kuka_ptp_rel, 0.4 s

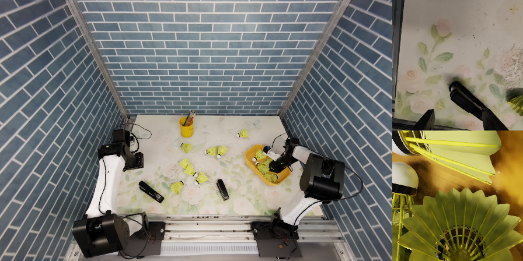R joints -20 101 59 -41 -10 -54, 313 -390 24, 16 12 -98, 57 -82 -1, 31. L joints 10 70 67 -69 0 0, 247 348 189, 30 5 -95, 17 -99 0, 52. Camera -122 62 883, 64 0 -77, 0 -100 0

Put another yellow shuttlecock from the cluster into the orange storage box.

R: PTP_REL {A1 1.15, A2 -5.77, A3 7.15, A4 -12.63, A5 0.08, A6 0.23}
R: GRIP(53.4)
L: GRIP(52.6)
